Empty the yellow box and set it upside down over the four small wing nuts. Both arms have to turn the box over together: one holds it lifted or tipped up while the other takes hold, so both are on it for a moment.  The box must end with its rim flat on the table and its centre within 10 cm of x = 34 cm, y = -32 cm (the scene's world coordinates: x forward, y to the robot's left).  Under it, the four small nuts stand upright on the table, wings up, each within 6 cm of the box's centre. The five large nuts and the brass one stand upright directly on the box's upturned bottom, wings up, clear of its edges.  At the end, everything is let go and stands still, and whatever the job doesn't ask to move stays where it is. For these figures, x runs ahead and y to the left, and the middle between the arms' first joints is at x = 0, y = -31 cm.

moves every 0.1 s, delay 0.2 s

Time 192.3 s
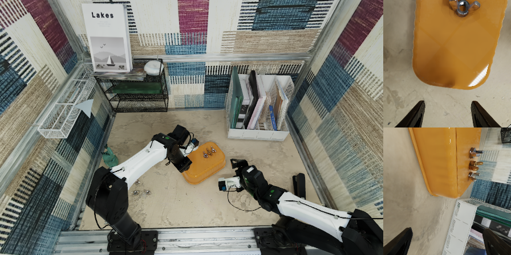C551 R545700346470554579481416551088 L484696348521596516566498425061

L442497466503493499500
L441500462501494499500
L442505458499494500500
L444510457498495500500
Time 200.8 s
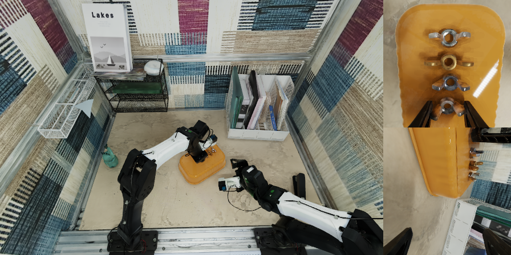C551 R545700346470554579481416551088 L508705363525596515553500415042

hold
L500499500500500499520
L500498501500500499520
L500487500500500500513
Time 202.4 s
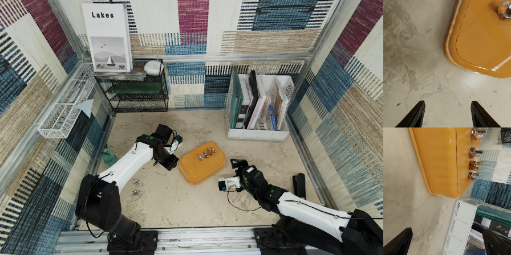C551 R545700346470554579481416551088 L468697352518596522579499438061

L433497475501489499500
L435501471499489499500
L437505471499489499500
L454519475499494499500
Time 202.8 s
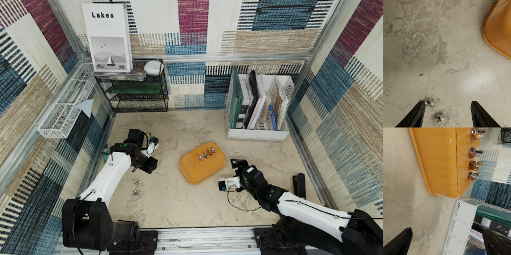C551 R545700346470554579481416551088 L441695347512595528591501458061

L470532479499499498500
L489541487500503498500
L498542496503505498500
L501527503504504499500
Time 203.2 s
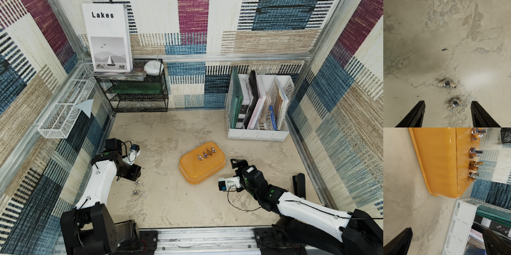C551 R545700346470554579481416551088 L428704339510596525594499467061

L500512506505503499500
L499499508506502500500
L500498504504502499500
hold
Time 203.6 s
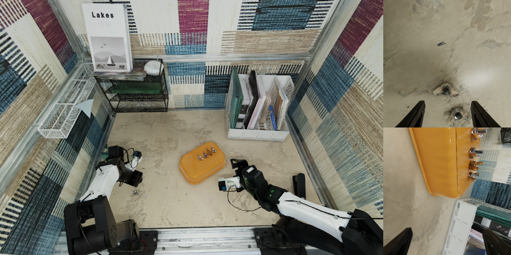C551 R545700346470554579481416551088 L428712340510596525594499465061

L501499498
L501500497
L501500497
L501499498
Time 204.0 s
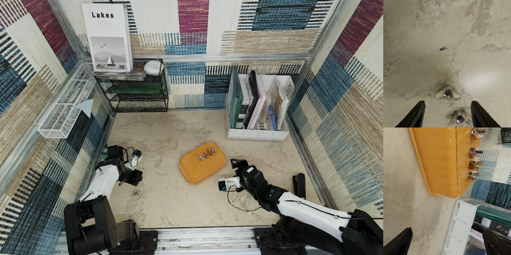C551 R545700346470554579481416551088 L428712341511596527593499464061

L501498499
hold
hold
hold
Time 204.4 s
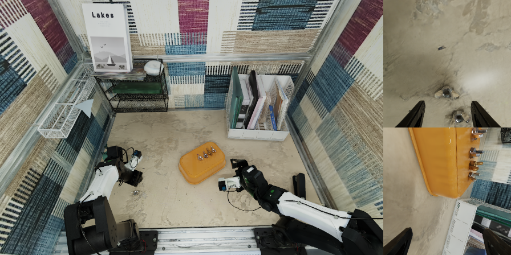C551 R545700346470554579481416551088 L428711340512595528593499463061

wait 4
L499507499500502500500
L498514499500504500500
L498519500500504500500
L498520503501504501500
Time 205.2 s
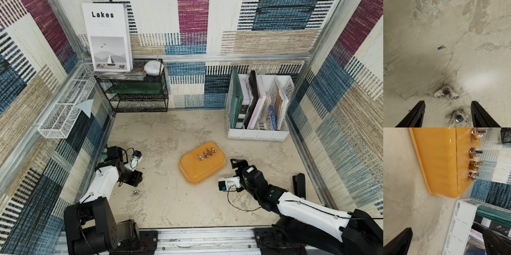C551 R545700346470554579481416551088 L428713339512595527593498463061

L499521506501503501500
L499520507
L499514508
L499507507503501501500
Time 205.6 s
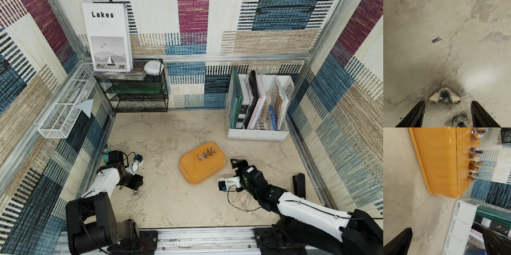C551 R545700346470554579481416551088 L428718338513596525592498461061

L499502507503501501500
L499501506
L500501505
L500501504
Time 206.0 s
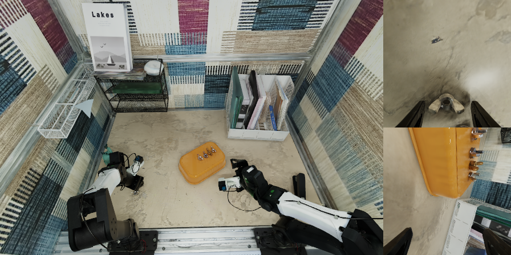C551 R545700346470554579481416551088 L428721339513596526592499460061

L500501503
L500502502
hold
hold
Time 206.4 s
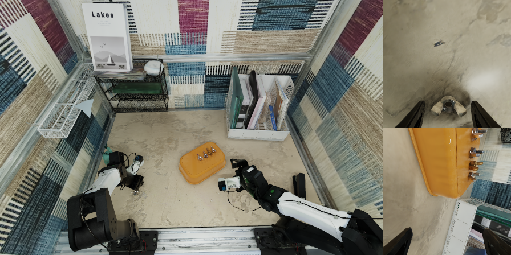C551 R545700346470554579481416551088 L428721340512595528592500460061

hold
L500500500500500500495
L500500500500500499495
L500500500500500500492
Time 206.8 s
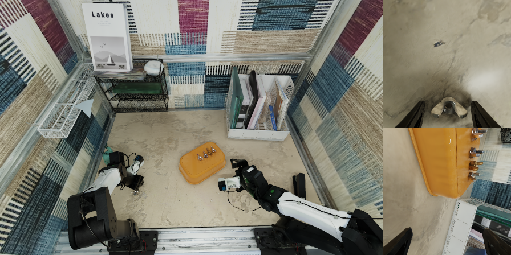C551 R545700346470554579481416551088 L428721340512595527592500460060

L501499500500500500492
L501499500500500500492
L500499500500500500492
L499499500500499500492
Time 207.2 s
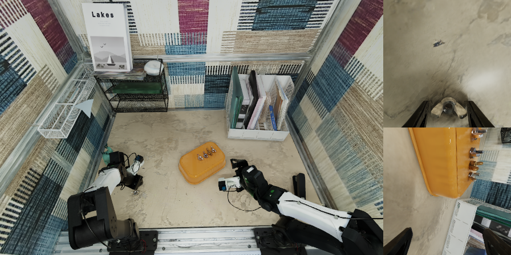C551 R545700346470554579481416551088 L428721340513595527592499460050

L500499500500500500492
L500499500500500500492
L500499500500500500495
L500499500500500500495
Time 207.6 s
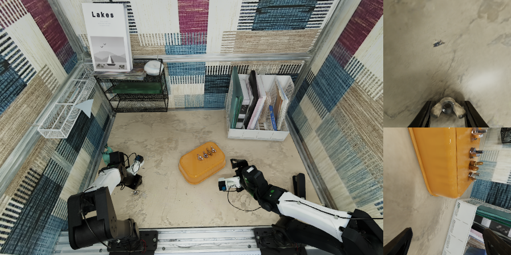C551 R545700346470554579481416551088 L428721340513595527592499460042

L500499500500500500506
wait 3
L500480498500501500500
L501461497500503500500
L501439499501507500500
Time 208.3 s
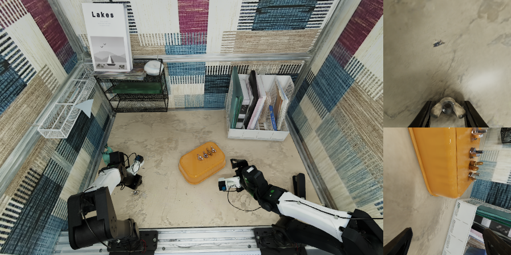C551 R545700346470554579481416551088 L428721339513596527591499460042

L501429499501510500500
L518439497498513499500
L535453494495515498500
L555476497493516498500
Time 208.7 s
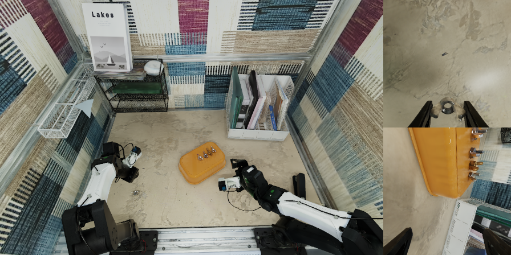C551 R545700346470554579481416551088 L427699343513594532588504453042

L565490502494514498500
L566500508495510499500
L562503514496507501500
L560501521499505502500
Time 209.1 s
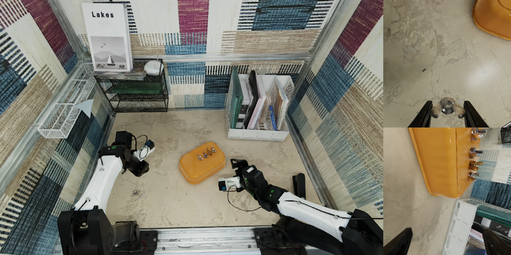C551 R545700346470554579481416551088 L449693343522595523575499434042

L560498526502504502500
L561497528503504501500
L562497529503505501500
L563498529503505500500
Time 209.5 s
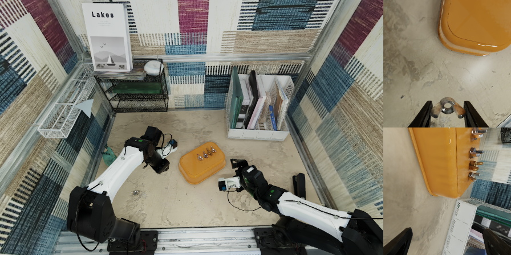C551 R545700346470554579481416551088 L468694346523596517567497426042

L564499529504506500500
L564501527503507500500
L564503526503508500500
L543516520503504501500
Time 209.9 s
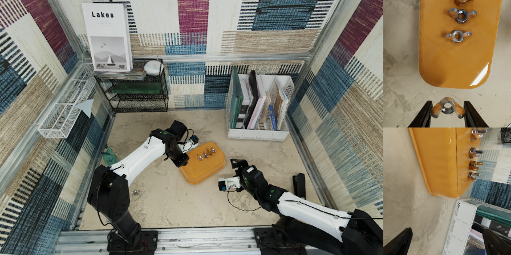C551 R545700346470554579481416551088 L489694353525596514558497418042

L521530511
L503533506501497502500
L499530507501497502500
L500521508502497501500
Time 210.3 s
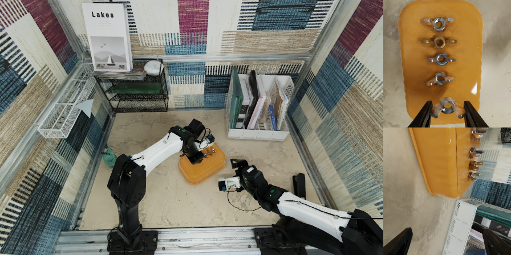C551 R545700346470554579481416551088 L503699356526596513551498414042

L500513509503497501500
L499508508503497501500
L499507507502498501500
L498507505
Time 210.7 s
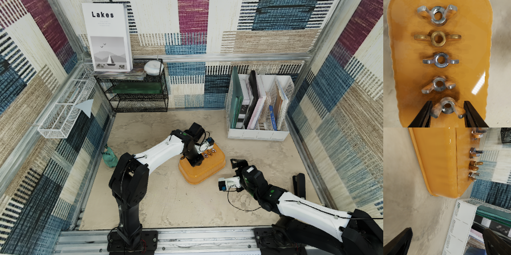C551 R545700346470554579481416551088 L504703357526595514552498414042

L498508505
L498508504
L498506503
L498504502
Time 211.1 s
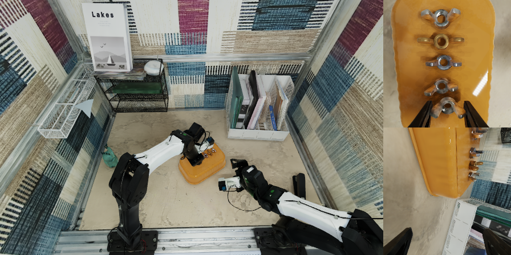C551 R545700346470554579481416551088 L504704358526595515552499415042

L499501501
hold
hold
hold
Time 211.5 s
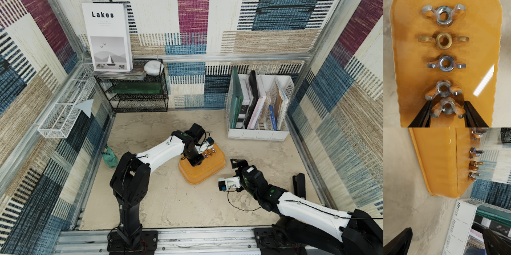C551 R545700346470554579481416551088 L504705358525596516553500415042

L499499500500500500520
L500499499500500500520
L500488499500500500513
L500478499
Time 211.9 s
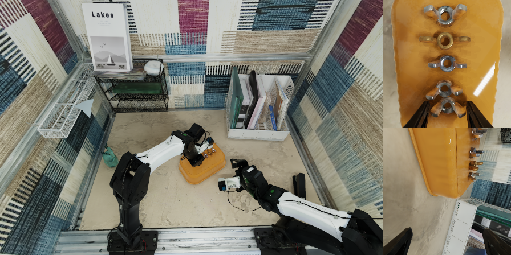C551 R545700346470554579481416551088 L504705359525596516553500415055

L484471493500490500500
L468466487501480499500
L448472477501472499500
L436477471501469499500
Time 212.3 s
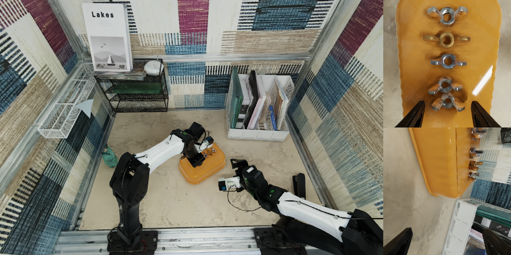C551 R545700346470554579481416551088 L501702358524596516558499419061

L433484471501468500500
L434490473501468500500
L434492473501468500500
L434493472501468500500
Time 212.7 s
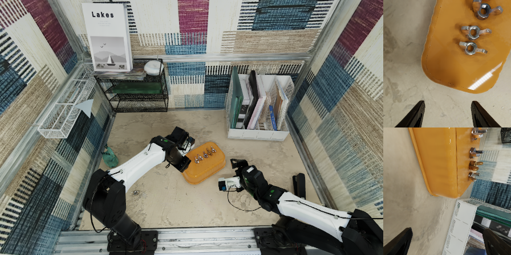C551 R545700346470554579481416551088 L480697349517596523581500441061

L434492471501468500500
L434493470501469500500
L433495468500469501500
L433497467499470501500
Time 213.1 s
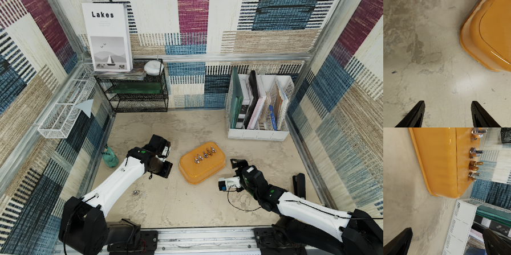C551 R545700346470554579481416551088 L458696341509595529596499472061

L435501466499470501500
L437506465498470501500
L454519471498479501500
L470530479498488501500
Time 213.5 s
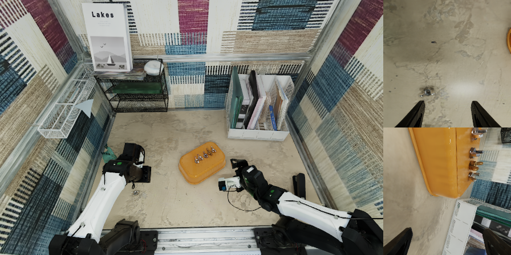C551 R545700346470554579481416551088 L435696333498595531600500509061

L488539489
L496540499502502501500
L499523507505503501500
L500507511506503501500
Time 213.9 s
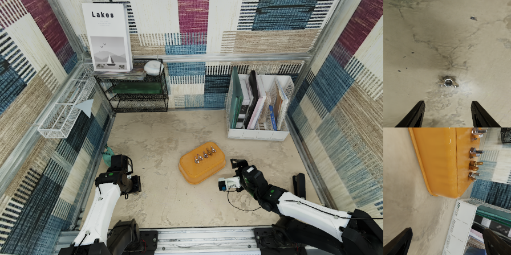C551 R545700346470554579481416551088 L428709324494597524598501522061

L499495513507503501500
L500494510505503501500
L500495506504503500500
L501496504503502500500
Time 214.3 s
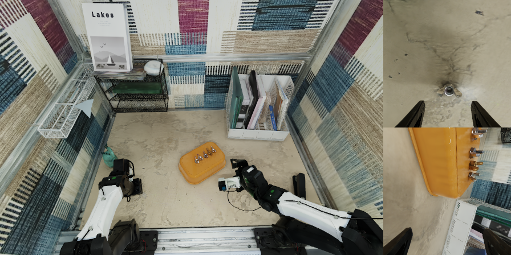C551 R545700346470554579481416551088 L428712326493596527598501522061

L501496503
L501497502
L501498501
hold
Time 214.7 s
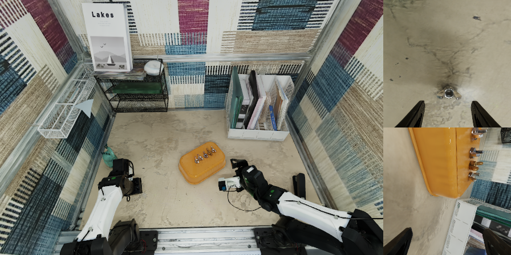C551 R545700346470554579481416551088 L427712327493596529598501520061

hold
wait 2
L501506499500503500500
L502513498500505500500
L502519498499505500500
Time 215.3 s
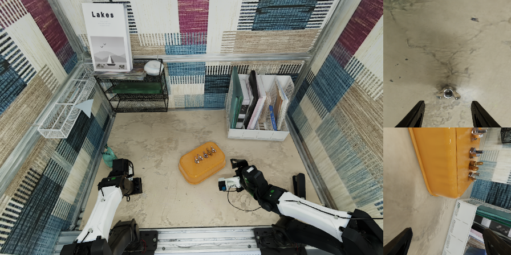C551 R545700346470554579481416551088 L428711327494595530598500519061

L501522498499503500500
L500521500
L499522501
L499515502
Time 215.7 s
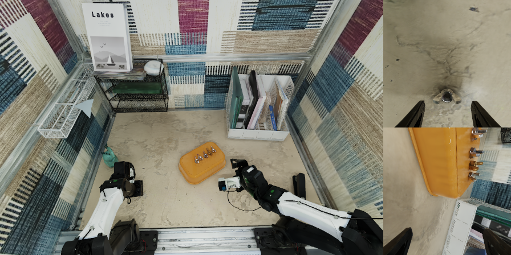C551 R545700346470554579481416551088 L428717326495596529599500515061

L499508502
L499503503
L499503501
L500503499
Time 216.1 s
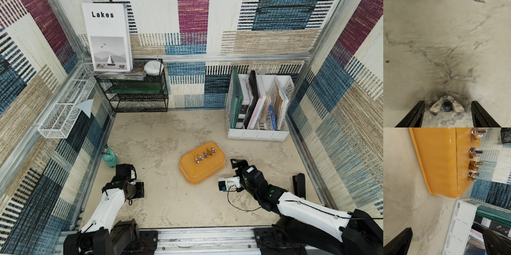C551 R545700346470554579481416551088 L428720327495595530599500515061

L500504497
L500504497
L500503497
L500502499
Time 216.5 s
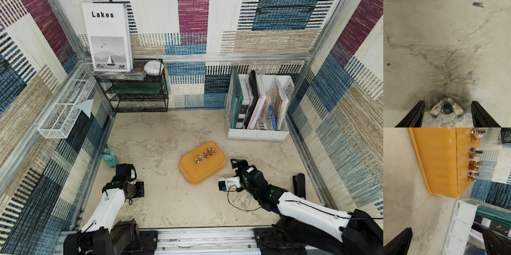C551 R545700346470554579481416551088 L428721327495595530599500515061

hold
hold
L500500499500500500495
L500500500500500500495
L500500500500500500492
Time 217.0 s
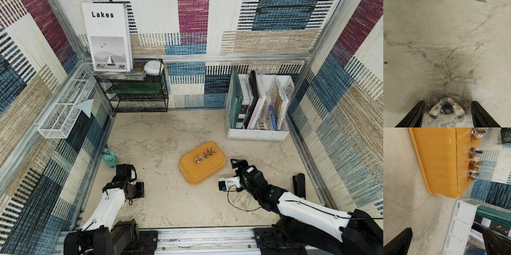C551 R545700346470554579481416551088 L428721327495595529599500515060

L500499500500500500492
L500499500500500500492
L500499500500500500492
L500499500500500500492
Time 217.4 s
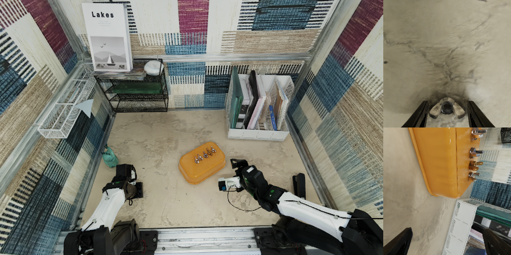C551 R545700346470554579481416551088 L428721327495595529599500515049

L500499500500500500492
L500499500500500500492
L500499500500500500492
L500499500500500500495
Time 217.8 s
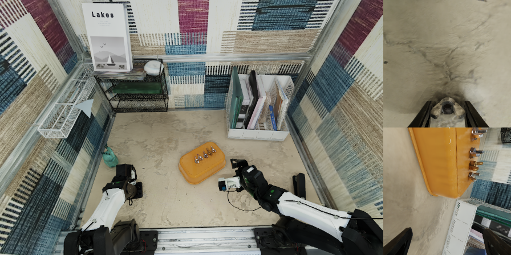C551 R545700346470554579481416551088 L428721327495595529599500515042

L500499500500500500506
hold
hold
hold
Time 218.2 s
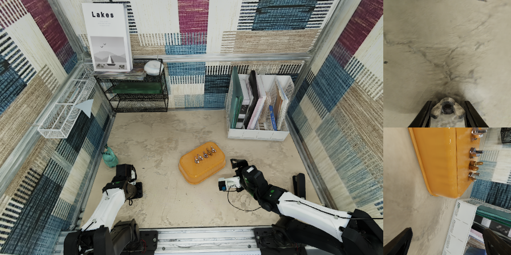C551 R545700346470554579481416551088 L428721326495596529599500515042

hold
L500481499500503500500
L500462497500505500500
L500441500501513500500
L502432499501520500500
L517443499497527500500
L533454500494532500500
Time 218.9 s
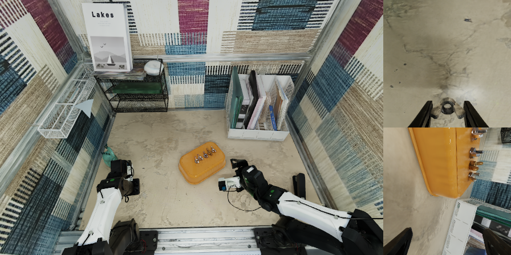C551 R545700346470554579481416551088 L427708328496594533600501510042

L552476507493533499500
L562492514494531499500
L565502520495527500500
L563501526498523500500
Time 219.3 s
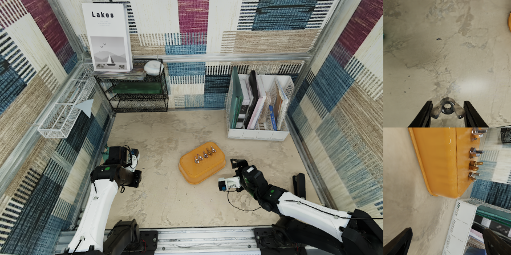C551 R545700346470554579481416551088 L440693332508595531596501474042

L561496533502520500500
L561494538505519499500
L562494539505520499500
L564495540505521499500
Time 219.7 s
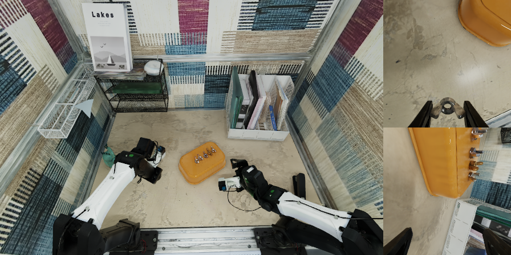C551 R545700346470554579481416551088 L461694337515597521585498447042

L565496539505522499500
L566497537504524499500
L566500534504525498500
L566503532503525498500
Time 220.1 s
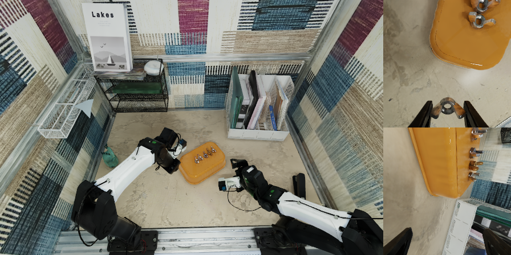C551 R545700346470554579481416551088 L478694347519596519573499432042

L547517520502519498500
L529529510501512499500
L512530502500506499500
L508528501501503499500
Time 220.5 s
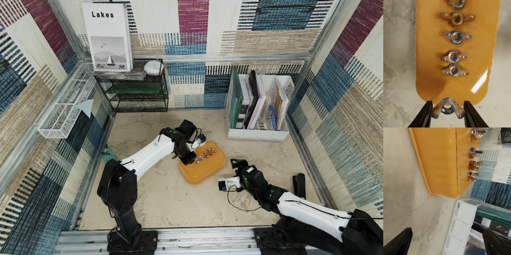C551 R545700346470554579481416551088 L495696356524596516557500418042

L508520502501503499500
L508513502
L508509503
L507508501
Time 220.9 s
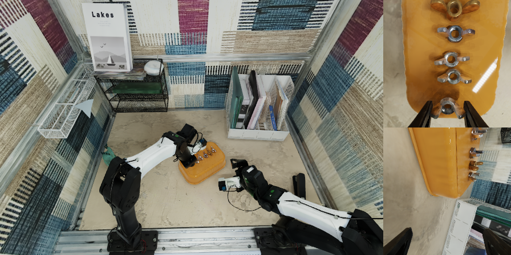C551 R545700346470554579481416551088 L495702355524596515555500417042

L507509500
L506509499
L505508499
L504505498
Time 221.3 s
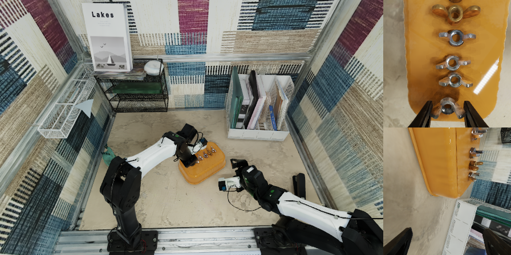C551 R545700346470554579481416551088 L496703356525596516555500416042

L503502499
hold
hold
hold
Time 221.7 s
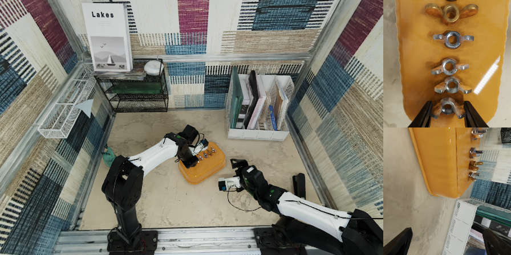C551 R545700346470554579481416551088 L497704356525596516553500415042

hold
L499500499500499500514
L499500499500499500514
L499494500500499500509
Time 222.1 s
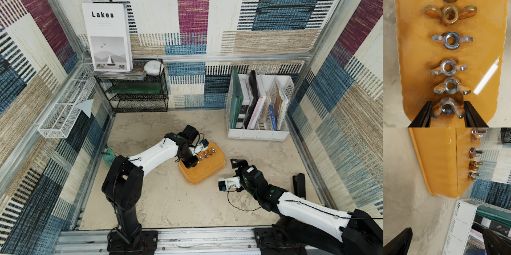C551 R545700346470554579481416551088 L497704356525596516553500415046

L500486501
L500470501502497497500
L500455502504494495500
L493441497509488490500
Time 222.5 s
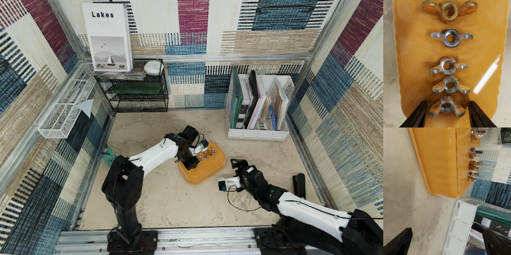C551 R545700346470554579481416551088 L497704356525596515553500415055

L485431493513483485500
L474430486515479483500
L467439484515477482500
L475461492510482488500
